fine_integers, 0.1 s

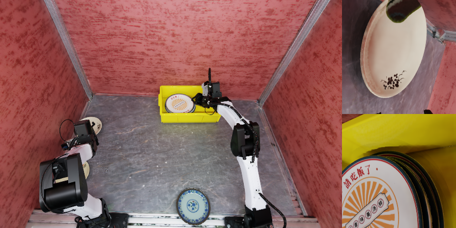R 639 -108 98, 62 46 -63, 12 -85 -51, 27. L 378 454 94, 68 39 -62, 53 31 79, 31. Camera -114 56 883, 63 -2 -78, 2 -100 4
63927,-10785,9789,-24353,912,-8996,2732,37801,45400,9450,12450,21518,10425,3124

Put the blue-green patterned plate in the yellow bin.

59954,-12064,13696,-24610,-686,-8321,2830,37796,45408,9439,12458,21526,10434,3032
